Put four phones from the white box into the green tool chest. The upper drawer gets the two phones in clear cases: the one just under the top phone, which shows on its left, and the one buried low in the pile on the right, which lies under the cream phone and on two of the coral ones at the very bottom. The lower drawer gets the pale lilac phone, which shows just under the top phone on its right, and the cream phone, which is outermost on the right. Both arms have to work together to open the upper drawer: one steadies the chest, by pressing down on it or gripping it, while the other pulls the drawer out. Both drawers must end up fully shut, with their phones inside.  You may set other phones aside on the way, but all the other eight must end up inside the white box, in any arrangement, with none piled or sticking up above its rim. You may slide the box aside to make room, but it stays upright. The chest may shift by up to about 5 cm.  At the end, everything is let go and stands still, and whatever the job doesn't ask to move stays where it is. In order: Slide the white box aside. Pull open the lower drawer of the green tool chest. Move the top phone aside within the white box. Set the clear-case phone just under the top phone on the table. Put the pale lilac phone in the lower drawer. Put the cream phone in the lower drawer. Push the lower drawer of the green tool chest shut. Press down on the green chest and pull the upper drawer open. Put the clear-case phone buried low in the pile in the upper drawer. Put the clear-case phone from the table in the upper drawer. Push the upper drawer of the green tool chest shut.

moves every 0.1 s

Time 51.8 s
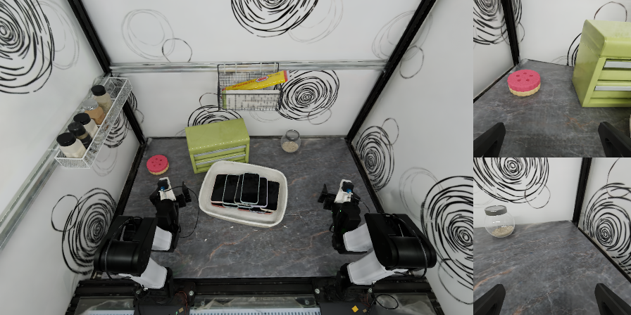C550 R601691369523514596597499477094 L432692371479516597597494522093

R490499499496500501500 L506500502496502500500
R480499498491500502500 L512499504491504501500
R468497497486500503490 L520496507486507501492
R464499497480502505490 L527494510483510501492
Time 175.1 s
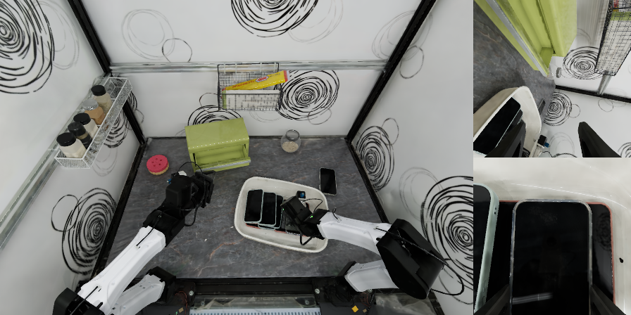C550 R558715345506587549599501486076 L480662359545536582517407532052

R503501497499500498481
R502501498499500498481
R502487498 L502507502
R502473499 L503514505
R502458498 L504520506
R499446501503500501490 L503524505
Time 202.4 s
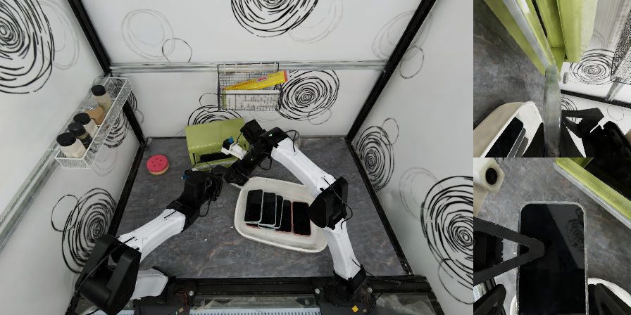C550 R497671369443582498548535581093 L487676372544537581517407533010

R542484491501508497500 L500497500
R546486486501509496500 L500497500
R544490487503511497500 L498496501499497500491
R541496491505513497500 L497494503498494501491
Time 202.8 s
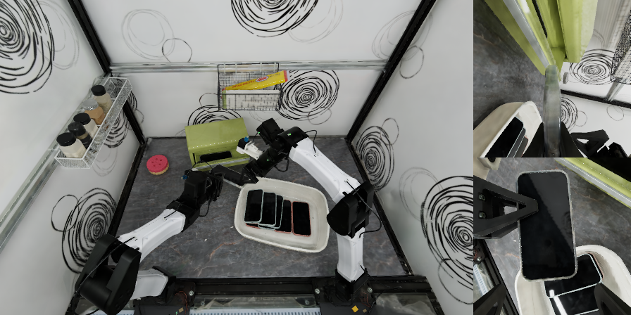C550 R511666363446584502555533576093 L487676372544538582517407533010

R542505491504515496500 L495493504496492501491
R542506493504516496500 L494489506494489501491
R541503495505516496500 L493484509493486501491
R542503495505516496500 L491484509492484502491
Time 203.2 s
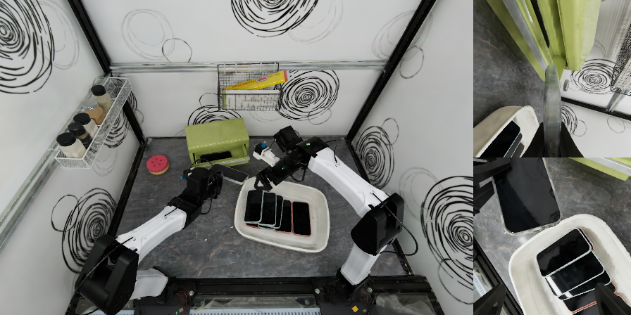C550 R524667358451586511567529568093 L486673374536541584514409539010

R543504494505516496500 L490488508490483503491
R544505493505516496500 L488495507488483504491
R544506492504516495500 L487500507487482504491
R544506492504516495500 L486502506486482505491
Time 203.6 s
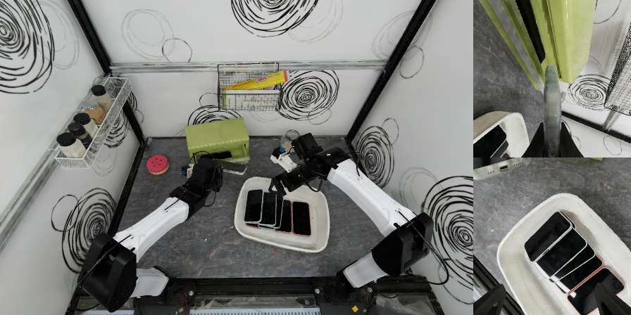C550 R538668354456587521577525559093 L485668377524547585508412547010

R544507491503516495500 L486502505486482505491
R544508490503516495500 L485500504486482505491
R545509490503516494500 L485500504487482505491
R545509489503516494500 L484502504487481505491
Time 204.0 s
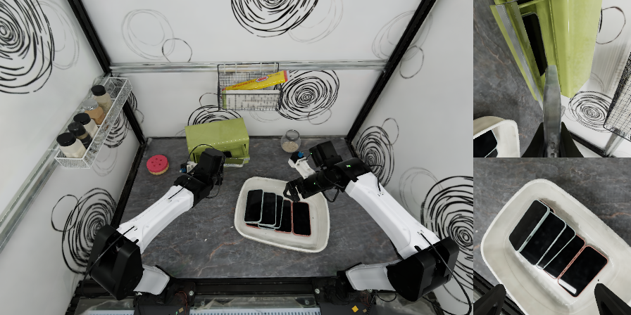C550 R552668350463588530586520547093 L482665380510556582500417556010

R545509489502516494500 L484503504487481505491
R546510488502516494500 L482508508487482506491
R547511487501516494500 L481511513487482507491
R547512484500515494500 L480514516488482507491
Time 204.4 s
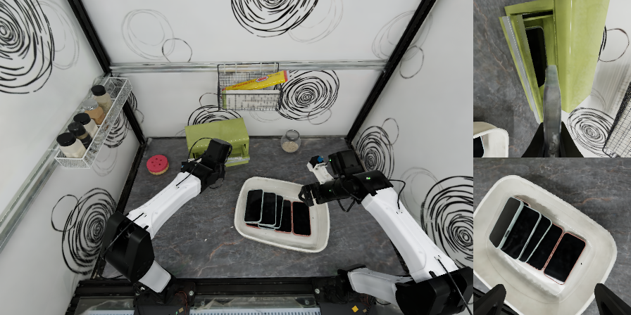C550 R565668347472588539593515532093 L481665385498563578493422563010

R546512483499515494500 L480518518490484507491
R546512482499514494500 L477520519492486507491
R545513482499513493500 L476521520494488508491
R545514481498512493500 L481514513495491507491
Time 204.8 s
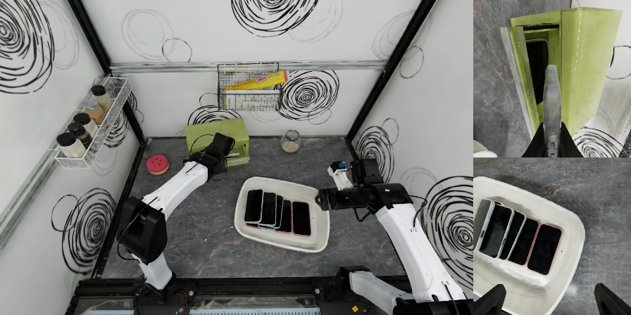C550 R580669342483587546598511516093 L478671392489567573488426566010

R545514481498512493500 L486507505497494506491
R544514481498512493500 L489500500498496505491
R543514481498511494500 L490498499498496504491
R539513482498509494500 L490498498498496504491
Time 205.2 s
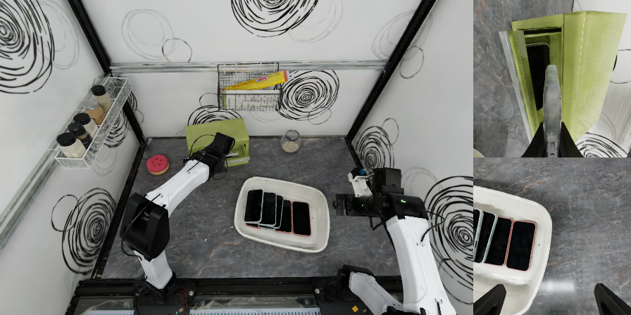C550 R595670338495587549600506499093 L477672393487568572488426567010

R534512484498507495500 L490498498498496504491
R525512487498504496500 L491501498498497504491
R514511491498501498500 L492504498497498504491
R510511492498500499500 L495505498497499503491
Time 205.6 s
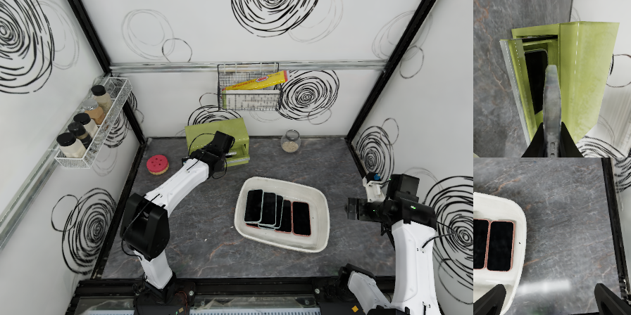C550 R604671335504587549600501490093 L475672393483568571488427567010

R509510493498501500500 L497504499
R510510493
R507509494498501500500
R506510495
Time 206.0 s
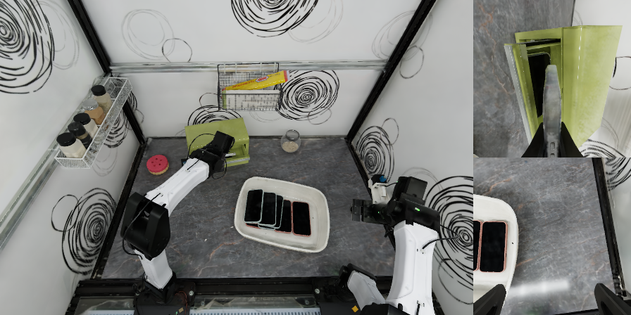C550 R608671333506587550599500487093 L475672393482569570488428568010

R505510495498501501500
R506510495
R505510495498501501500
R502510496
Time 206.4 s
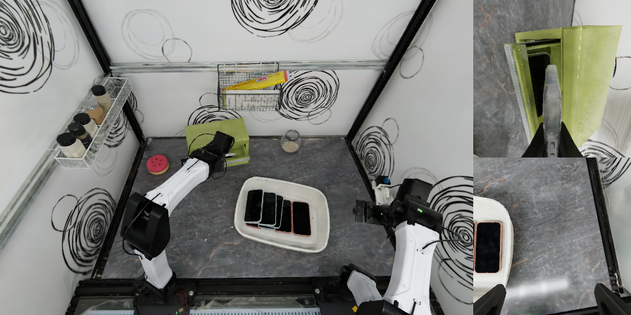C550 R610672332508587549599499484093 L475672393482569570488428568010

R500509498
R498509498
R498508499
R499508499
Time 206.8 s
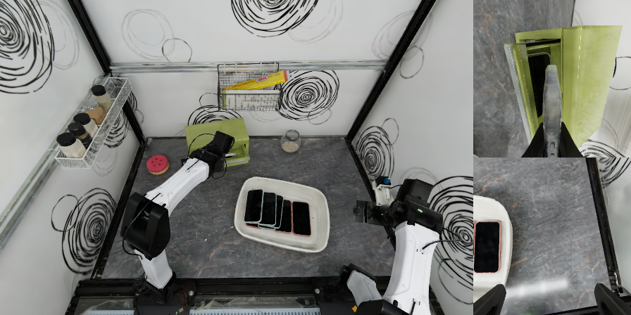C550 R610672332508587549599499484093 L475672393482569570488428568010

R498508499
R499507499
R499505500
R500502500
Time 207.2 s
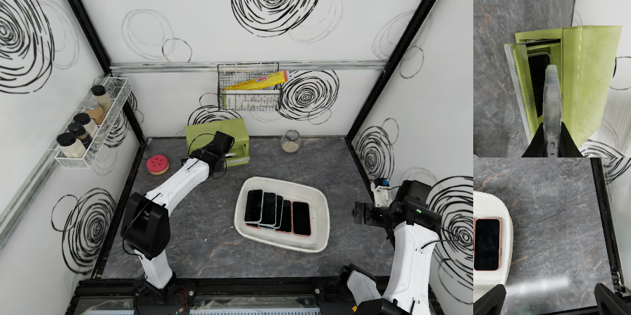C550 R610674331507588548599500485093 L475672393482569570488428568010

hold
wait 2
L499507509501499499491
L497515518501499498491
L495523525501498497491
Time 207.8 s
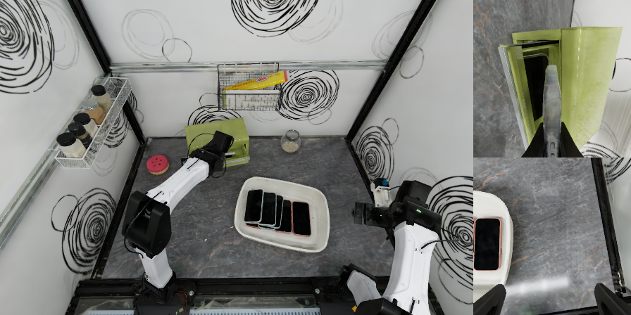C550 R610674331507588548599500485093 L473674396481568571487427567010

L496525526
L500517519
L502512515
L503507514502501497491
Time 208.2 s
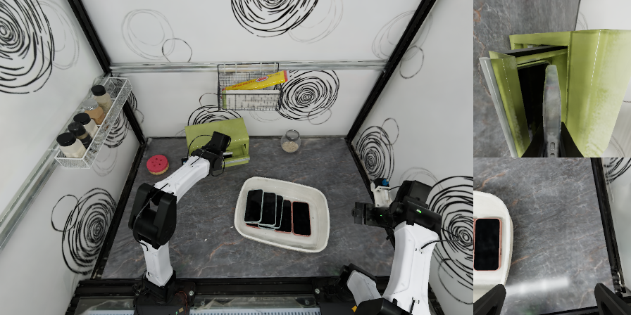C550 R610674331507588548599500485093 L471681401480569570485428567010

L502507514502501498491
L502507511
L503505510
L503503509
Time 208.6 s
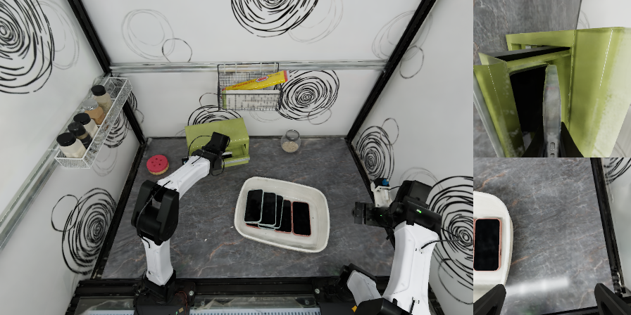C550 R610674331507587548599500485093 L471684404480569570485428567010

L503502510
L502503510
L502504510
L502503509
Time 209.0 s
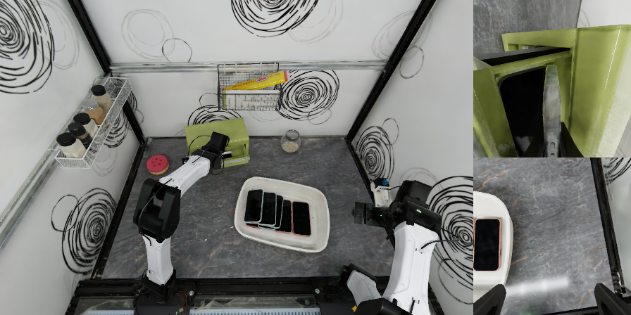C550 R610674331507587548599500485093 L470686406480569570485427567010

L503501506
L504499504
L504497503
L504497503
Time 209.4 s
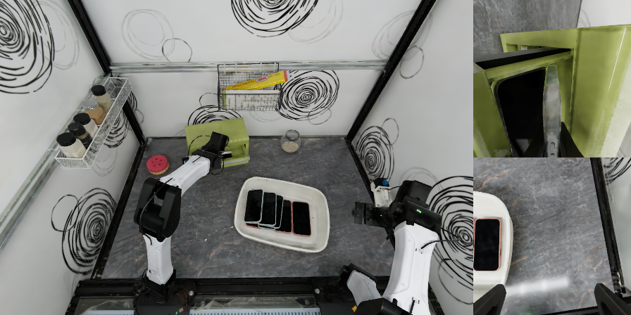C550 R610674331507587548599500485093 L470686407481569570485427567010

L504498503
L503498503
L502500501
hold
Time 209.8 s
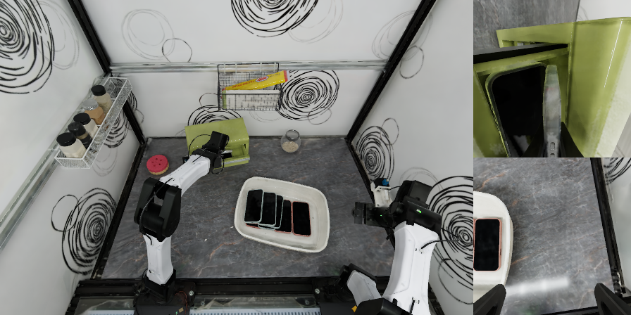C550 R610674331507587548599500485093 L471686408482568571485427566010

hold
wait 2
L500501500499500500514
L500501500499500500510
L500501500500500500508
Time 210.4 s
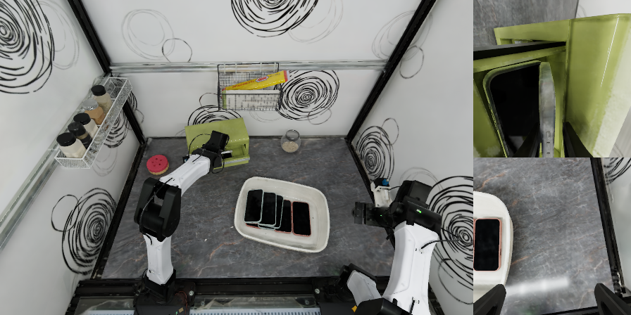C550 R610674331507587548599500485093 L471685408482568572484426566021

L500503498
L499505497
L499505497
L500500492
L501495486
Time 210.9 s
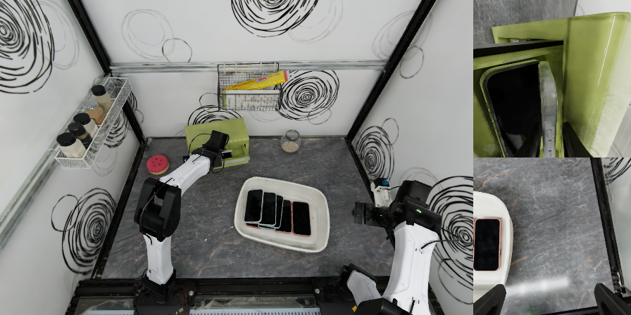C550 R610674331507587548599500485093 L471685408483567572484426565020

L503488479
L502481473
L505466462499500501500
L506453455499501502500
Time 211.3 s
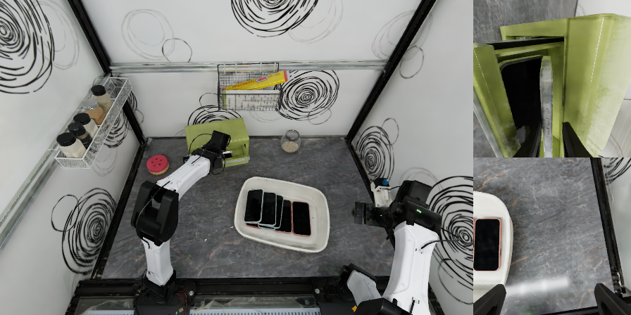C550 R610674331507587548599500485093 L474679403484568572485426566020

L507457453505503502480
L507469453508505502480
L506493464512508504494
L507506480515510505500
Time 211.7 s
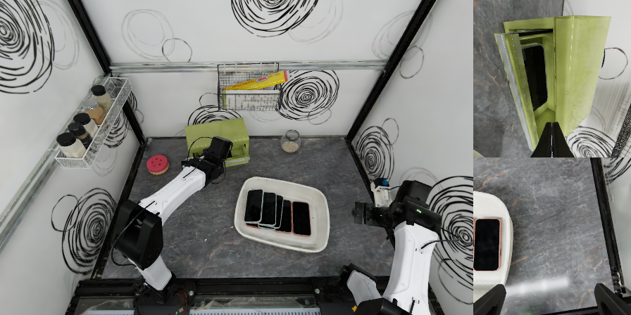C550 R610674331507587548599500485093 L477671390489561579490420560000

L507513493518510504500
L508510499519509503500
L509501500520508501500
L508489502517506500500
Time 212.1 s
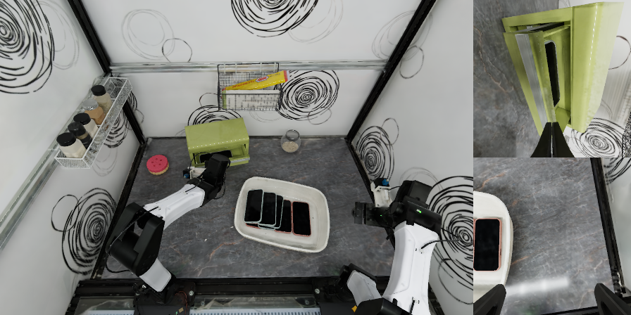C550 R610674331507587548599500485093 L478681389494551586498414551000

L506486501515504499500
L505487500513502499500
L503495496510501500500
L502500495508501500500
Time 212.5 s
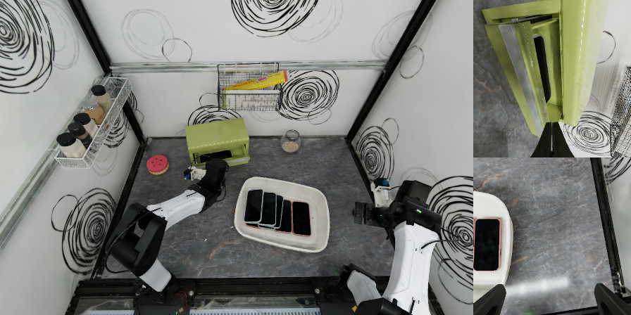C550 R610674331507587548599500485093 L479679390496541591498409541000

L501502495507501501500
L501504495506501501500
L502505495505501501500
L502504496503500501500
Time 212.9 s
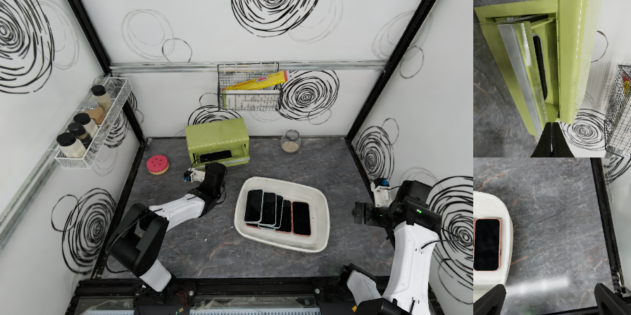C550 R610674331507587548599500485093 L479679390497535594498406535000

L502505496
L501506496
L501508495
L501509495498501503500
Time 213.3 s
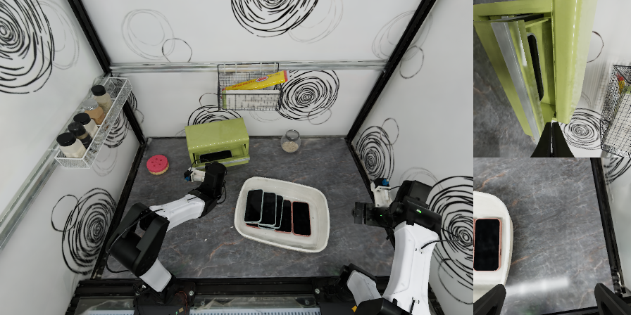C550 R610674331507587548599500485093 L479678390497533594497405533000

L501510495498501503500
L501509495498501502500
L500506497
L500503499
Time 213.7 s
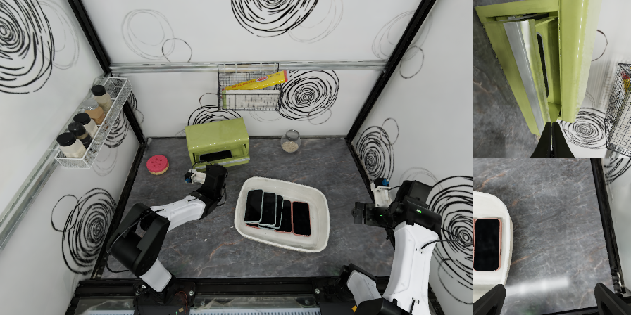C550 R610674331507587548599500485093 L479680389497534594499406534000

hold
hold
L500513500503500500500
L500524501506500500500
L500535501508500500500
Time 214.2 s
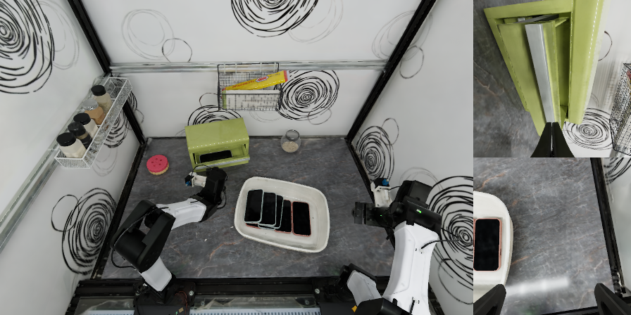C550 R610674331507587548599500485093 L479688388496534594501406534000

L501532503511500499500
L501516510514500497500
L501504516515500496500
L500491521514500495500
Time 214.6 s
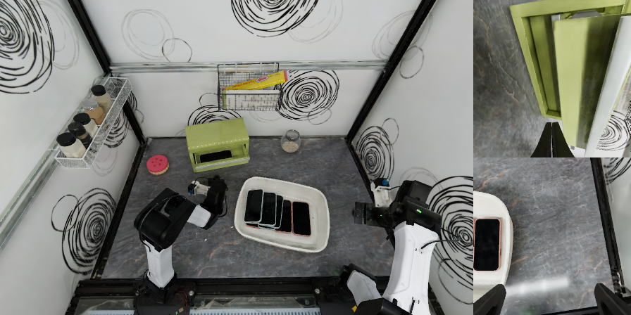C550 R610674331507587548599500485093 L479701389496529596503404529000

L498486523511500496500
L495483526508500496500
L497483528506501496500
L498486530505501497500
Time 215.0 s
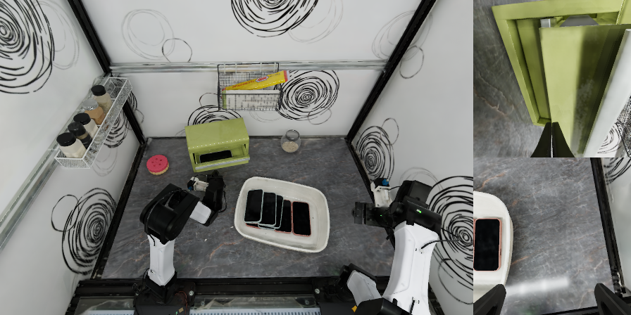C550 R610674331507587548599500485093 L477699395495523597501403523000

L498491530503502498500
L497492531502502499500
L496492532
L495491533
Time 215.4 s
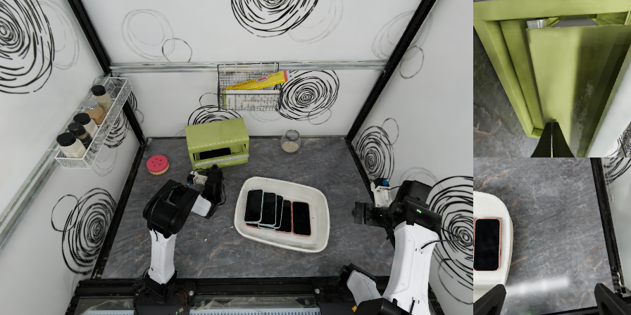C550 R610674331507587548599500485093 L476698403495522597501402522000

L495490534
L496491525
L496492523
L496493521
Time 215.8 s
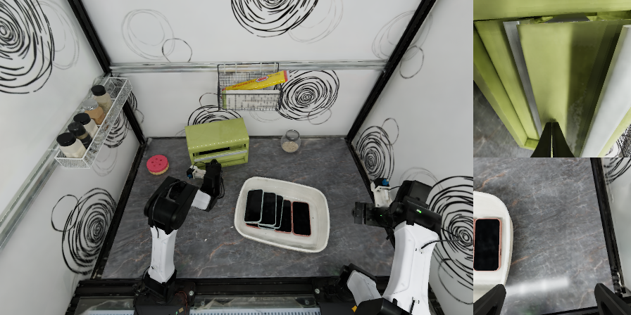C550 R610674331507587548599500485093 L475697409495522598501402522000

L496494523
L496494518
L497493516
L497493515
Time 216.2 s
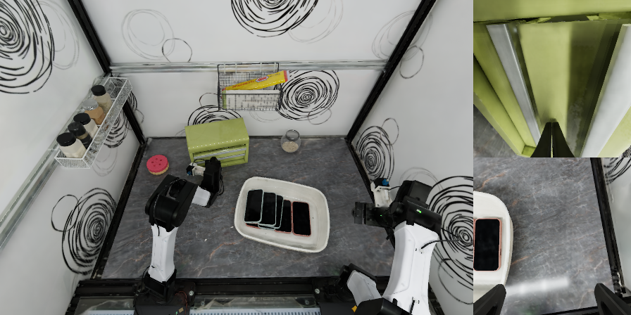C550 R610674331507587548599500485093 L474697413495522597501402522000

L497493516
L496492517
L496492517
L496491517
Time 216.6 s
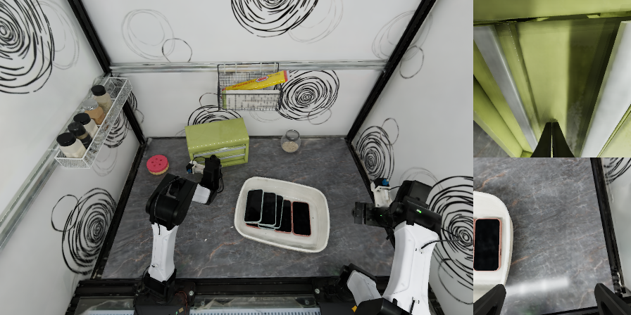C550 R610674331507587548599500485093 L473697415495522597501403522000

L496492514
L497492511
L497492509
L497492509
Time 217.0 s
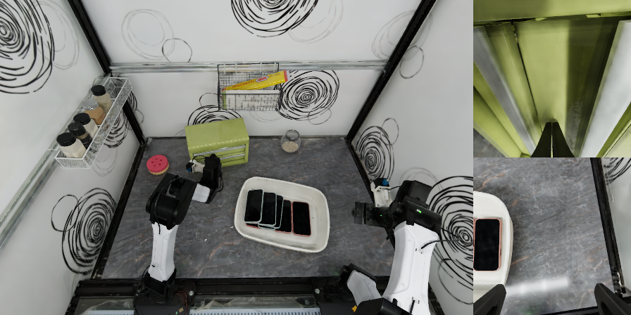C550 R610674331507587548599500485093 L473697417496522597501403523000

L497492509
L498493508
L499494505
L498494505
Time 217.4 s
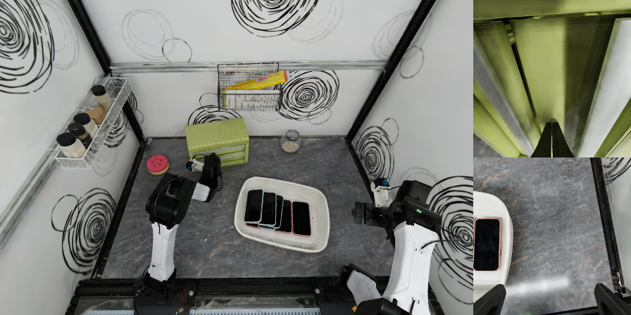C550 R610674331507587548599500485093 L473697417497523597501403523000

L498494505
L498494504
L498494504
L498494504
L498494504
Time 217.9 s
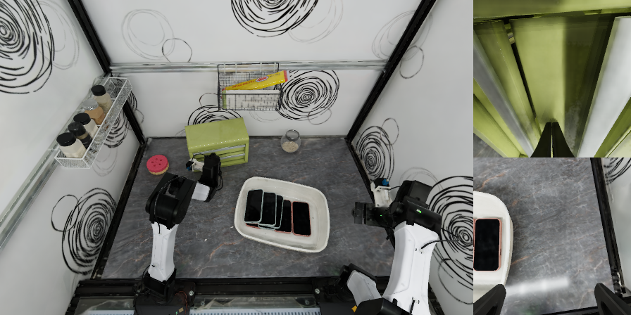C550 R610674331507587548599500485093 L473697418497523597501403523000

L498494504
L498495503
L498494503
L498495503
L498495503
L498495503
L500492494
L502490485
L504487475
L506485466
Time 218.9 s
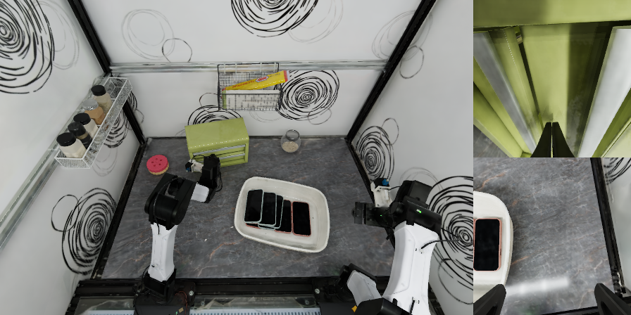C550 R610674331507587548599500485093 L472697415497524597501403524000

L506476458498497498514
L509470454496496498511
L507473454493495498509
L502481452489493498540
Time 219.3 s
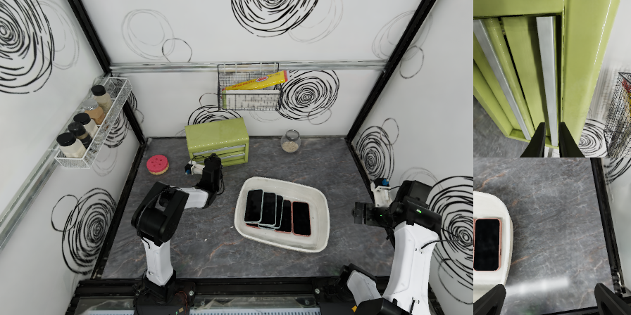C550 R610674331507587548599500485093 L476684405496523597498403523021

L497495453485492500540
L496503454484493501521
L495507457485493501500
L495513466487494502500
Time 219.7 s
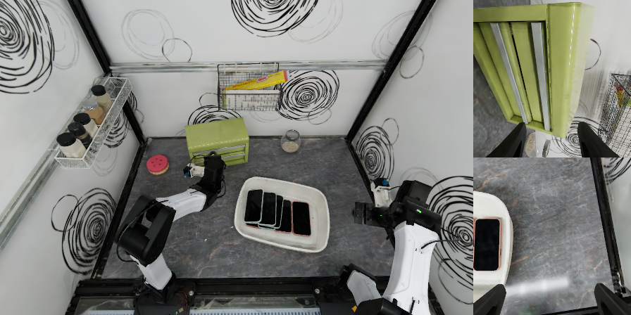C550 R610674331507587548599500485093 L476678396492531595495405531051

L495514469488495502540
L495512472490496502540
L497506473492496501525
L497501475494496501500
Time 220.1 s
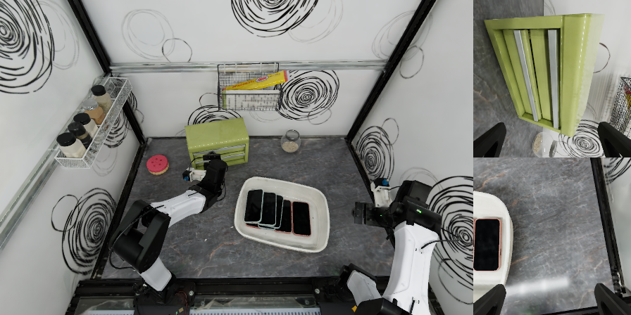C550 R610674331507587548599500485093 L476680391489539592495408538093

L498501477495497501500
L498500478495497501500
L498498479496497501500
L499496480496497501500
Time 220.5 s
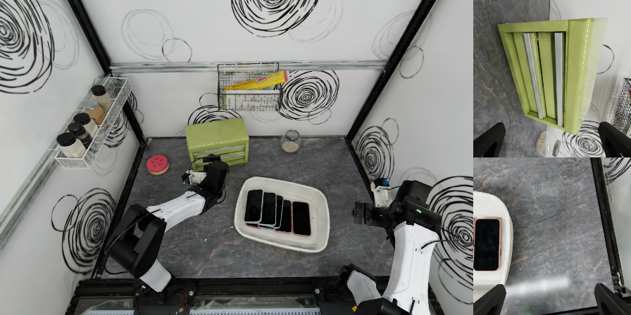C550 R610674331507587548599500485093 L476680387488542590495409542093

L499496483497497500500
L499496487
L498497488
L499497489
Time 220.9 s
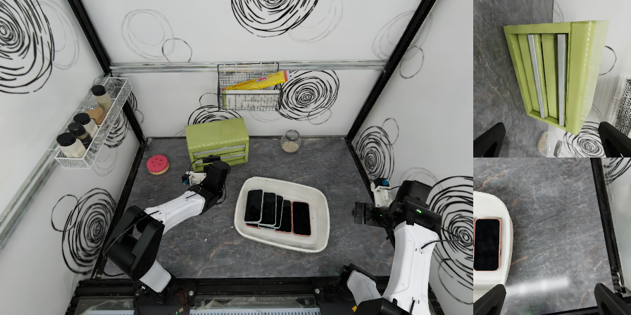C550 R610674331507587548599500485093 L476680386487545589494410544093

L499496490
L499496490
L499496492
L498500494
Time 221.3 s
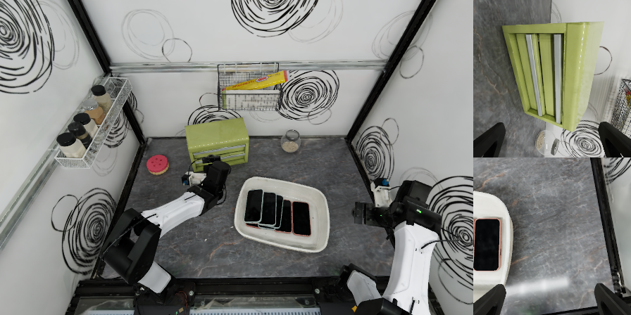C550 R610674331507587548599500485093 L476678385487543589493410543093

L498505496
L499507497
L499506498
L500506498
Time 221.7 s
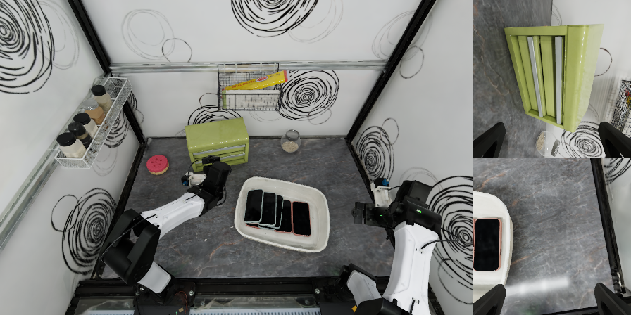C550 R610674331507587548599500485093 L475678384486544589493410543093

L500504499
L500502500
hold
hold
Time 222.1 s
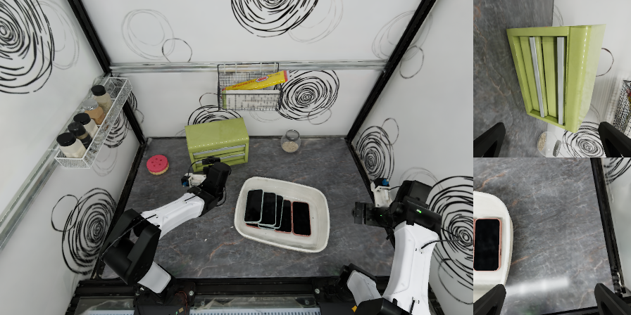C550 R610674331507587548599500485093 L475679384486544589493410544093

hold
hold
hold
hold
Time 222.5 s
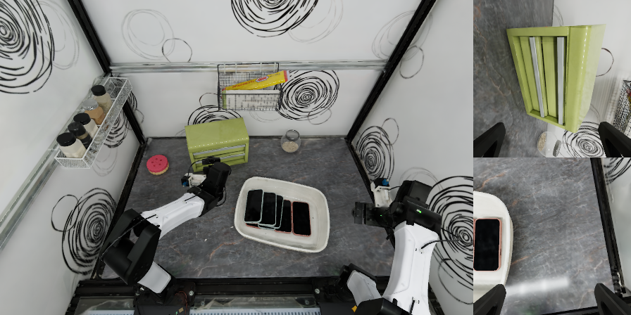C550 R610674331507587548599500485093 L475679384486544589493410544093

hold
hold
hold
hold
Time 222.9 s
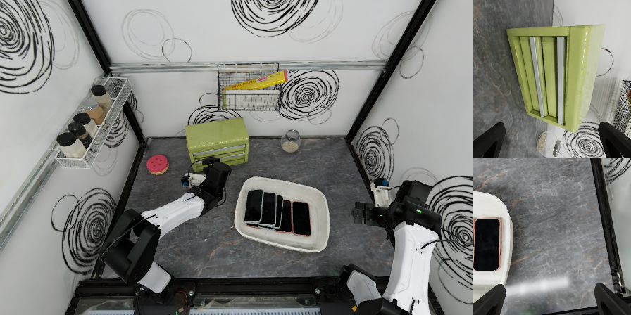C550 R610674331507587548599500485093 L475679384486544589493410544093

hold
hold
